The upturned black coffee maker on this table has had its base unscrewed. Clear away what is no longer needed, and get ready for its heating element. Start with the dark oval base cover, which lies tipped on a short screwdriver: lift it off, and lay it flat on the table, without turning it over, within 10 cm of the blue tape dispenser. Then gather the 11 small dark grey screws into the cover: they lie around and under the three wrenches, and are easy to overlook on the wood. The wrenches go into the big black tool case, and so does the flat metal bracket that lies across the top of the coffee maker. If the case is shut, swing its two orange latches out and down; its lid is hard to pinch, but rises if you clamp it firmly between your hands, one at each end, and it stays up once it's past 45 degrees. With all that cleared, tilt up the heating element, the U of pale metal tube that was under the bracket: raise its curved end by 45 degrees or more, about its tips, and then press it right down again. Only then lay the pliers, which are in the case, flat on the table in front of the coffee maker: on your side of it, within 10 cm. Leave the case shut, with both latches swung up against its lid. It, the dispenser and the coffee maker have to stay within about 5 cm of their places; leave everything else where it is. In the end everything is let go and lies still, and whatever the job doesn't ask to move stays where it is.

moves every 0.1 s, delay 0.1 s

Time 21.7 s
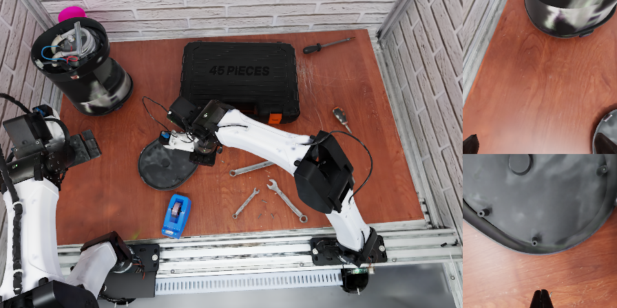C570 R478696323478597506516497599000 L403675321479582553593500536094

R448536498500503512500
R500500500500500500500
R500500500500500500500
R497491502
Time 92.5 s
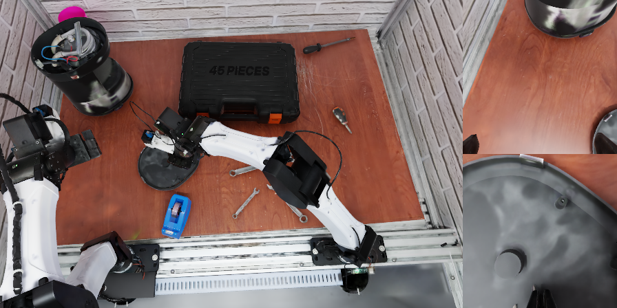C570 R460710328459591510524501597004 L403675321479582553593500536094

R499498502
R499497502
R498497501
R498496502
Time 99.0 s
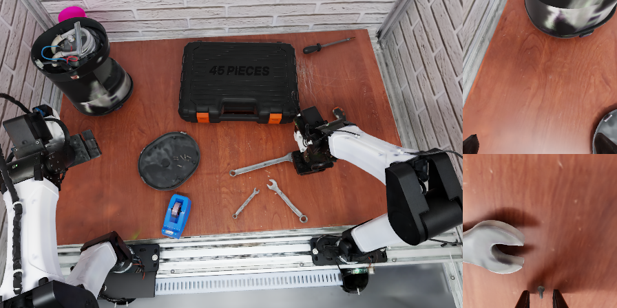C570 R558711319500600500598500520018 L403675321479582553593500536094

R501505501
R500503501
hold
hold
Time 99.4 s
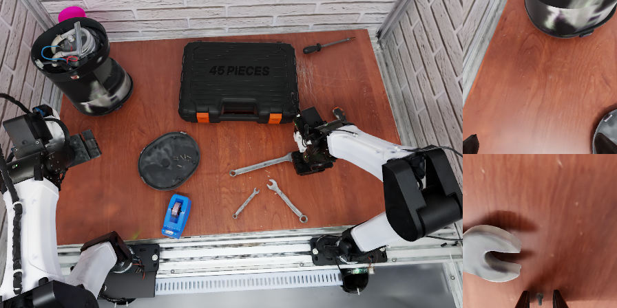C570 R559713319500600499598500519018 L403675321479582553593500536094

R500501501500500500481
R500501501500500500481
R499501500499500500495
hold
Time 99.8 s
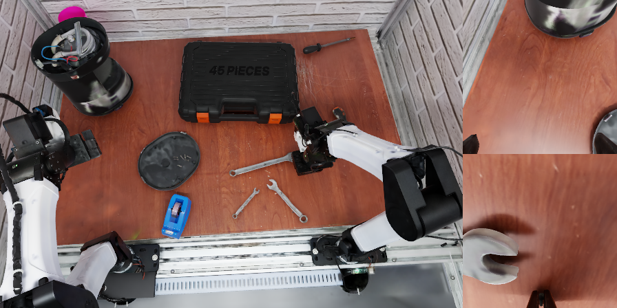C570 R559713319501600500598499519004 L403675321479582553593500536094

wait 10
R499486496498500500497
R500472492496500499497
R477458499498496501497
R454448509503492504497
R427458515508487507497
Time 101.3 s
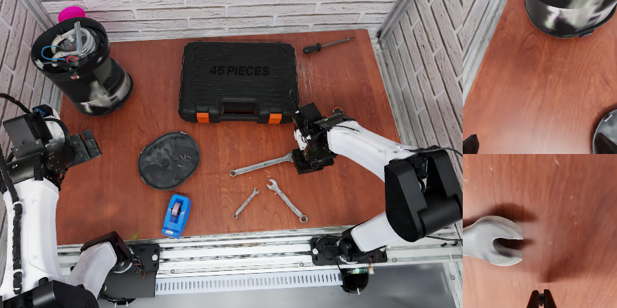C570 R556707319502600498598499522004 L403675321479582553593500536094

R415473514508485508497
R411488510506483508497
R410495512506482508497
R409492515509481509497
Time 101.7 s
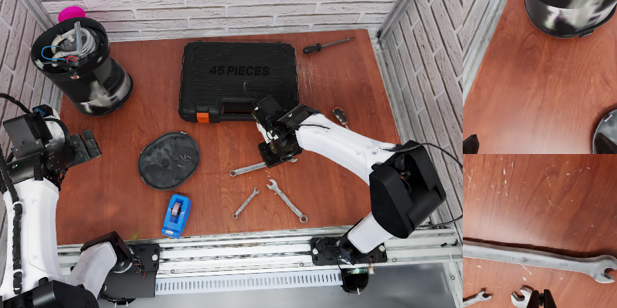C570 R530700323495600506591502542004 L403675321479582553593500536094

R406489518511480510497
R406488517511479509497
R407489516511478508497
R408490515511478506497
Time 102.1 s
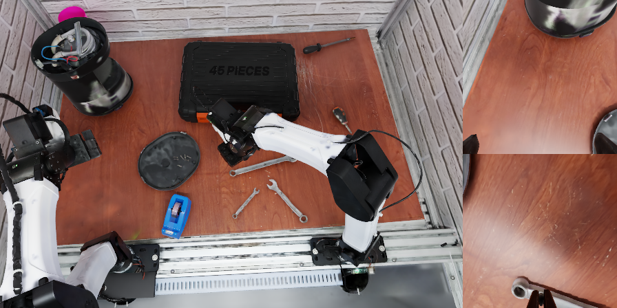C570 R501701327486598511579505561004 L403675321479582553593500536094

R409490515512479505497
R415499515511482505497
R422510512510485504497
R453522506506490501497
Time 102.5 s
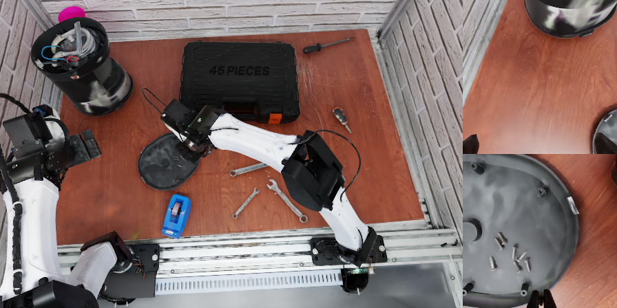C570 R471702331475595518565503576004 L403675321479582553593500536094

R478528501503495499497
R495516498501497499497
R495502500
R494496501
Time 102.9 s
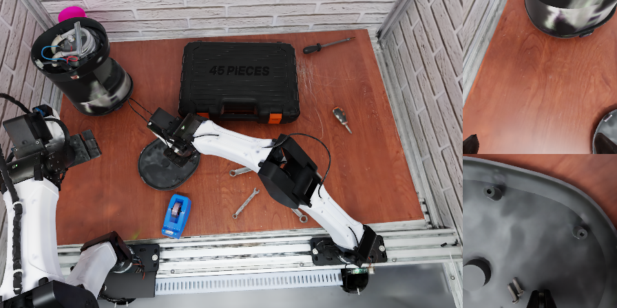C570 R464710332475595518560500580004 L403675321479582553593500536094

R495497500
R496497499
R496497499
R497497499
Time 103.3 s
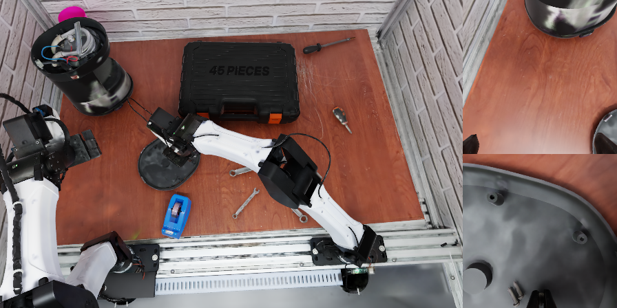C570 R463710332474595519560500580004 L403675321479582553593500536094

R497497499
R498498499
R498498499
R498498499
R499498499
R499498499
hold
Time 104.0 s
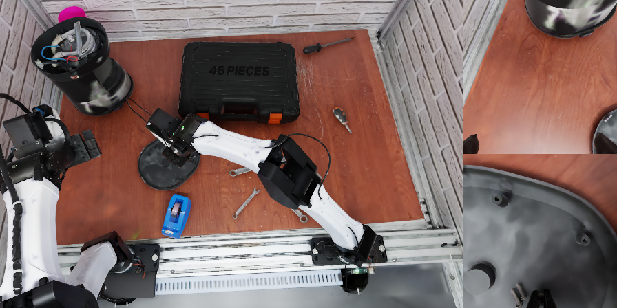C570 R462710332474595519559500581004 L403675321479582553593500536094

hold
hold
hold
hold
hold
R500498500
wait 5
R500498500500501500537 L509501503500500502462
R500499500500501500537 L519503506499500503462
R502487500500501499524 L540507514499503502479
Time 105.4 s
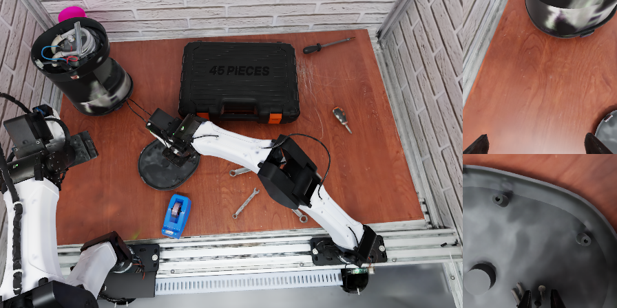C570 R462710332474595519559500581027 L404675322479582553594501535068

R504476500 L554510518499504501500
R521463506502507500500 L564514521499505500500
R537451513505513501500 L568515523500505500500
R560454518506523502500 L568513524501505499500
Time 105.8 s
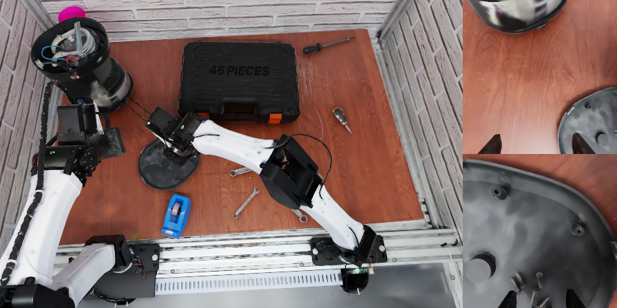C570 R465707331477595520560499580039 L425678328486584553598503521057

R574462524508531502500 L568509527502505499500
R583476527509537503500 L569504531504505498500
R582485527510540503500 L572503533505506498500
R579486525511540505500 L573504532505506498500
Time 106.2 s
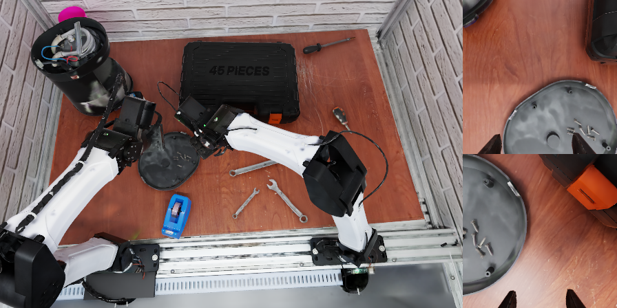C570 R489696335484594531579494560039 L449685335493586551600503508057

R577483525513541507500 L574506530504506498500
R577480526514539509500 L569509531504505498500
R577479526515537510500 L565512532504504498500
R573485527514532510500 L541517528503501500500
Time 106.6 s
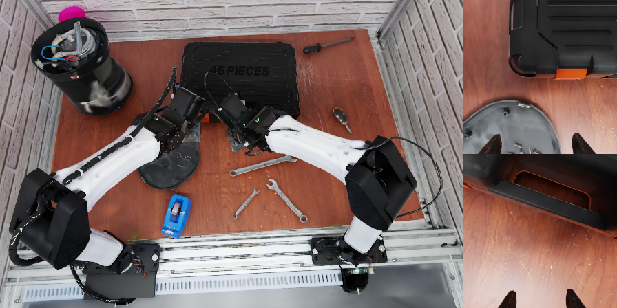C570 R515693341495590543596493526039 L473689344501585552600501496057

R570491527513527509500 L521521523
R548504525509518506500 L504514515502497501500
R529513522505510503500 L500505511502497501500
R509511517503504502500 L498499508502497500500
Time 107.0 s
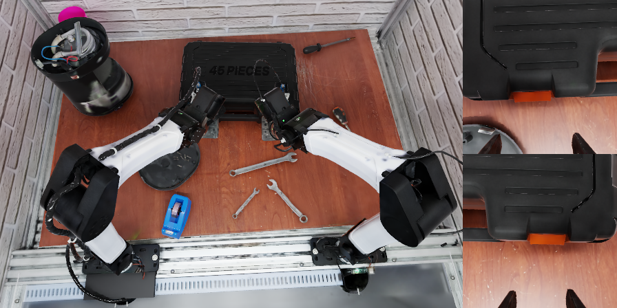C570 R537692347502586551600498500039 L482695349502585552600501494057

R501508511 L498498508502497500500
R500508507 L497499507502497501500
R501508504 L497499506501497501500
R502508503 L498500505
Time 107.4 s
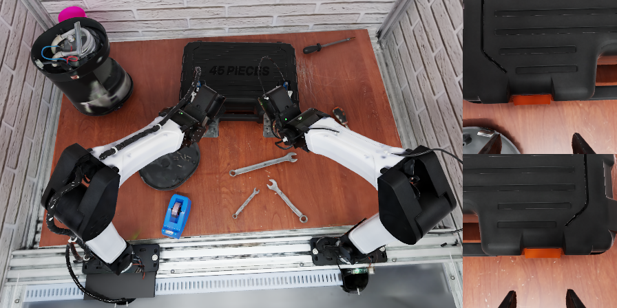C570 R537692350501584554600500498039 L482695350502585553600501495057

R502508503 L498501503
R503507502 L498502500
R502505501 L498502499
hold
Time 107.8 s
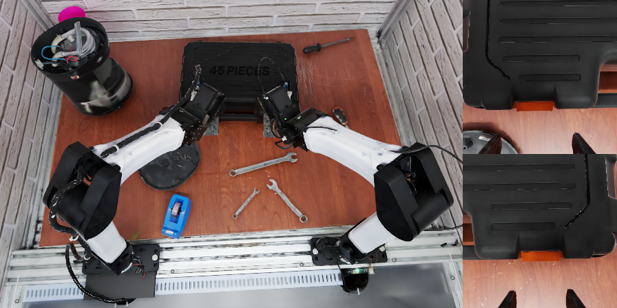C570 R537694350502585553600500497039 L482695351501584554600502497057

hold
hold
hold
hold
R502506496487500500516 L497507494487501501500
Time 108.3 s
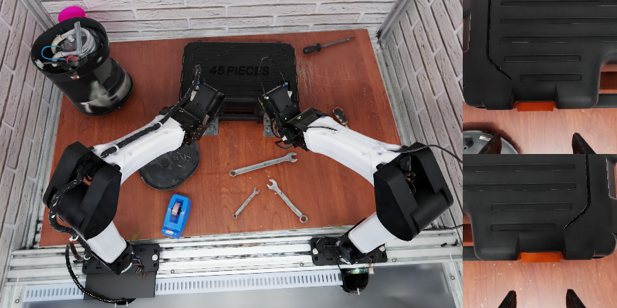C570 R537694351501585553600500497039 L481695351500584554600502497057

R503512492475499500516 L495514489474502503500
R502510496470500500509 L497514492470501502500
R501504497472500501500 L498513490469502501500
R500502496476499501500 L499512487473502501500
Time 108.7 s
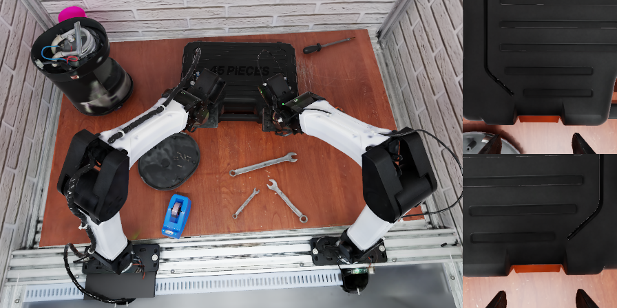C570 R538698353502593536600499496055 L481696355498592539600502498057

R500502495480499501500 L501510488477503500500
R500503497486499500500 L502510490484503500500
R500504499492499500500 L502510493490503499500
R500503499496499500500 L502510493493503499500
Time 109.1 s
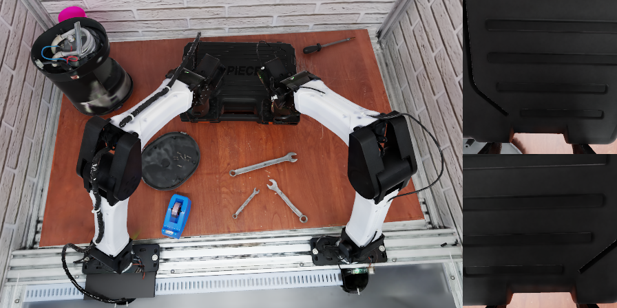C570 R537699355501598521600500496055 L481698356498597523600502499057

R500502501 L502509496495503499500
R500500502 L503507497496503499500
R500501502 L503506498497503499500
R500499502 L503504497497503499500
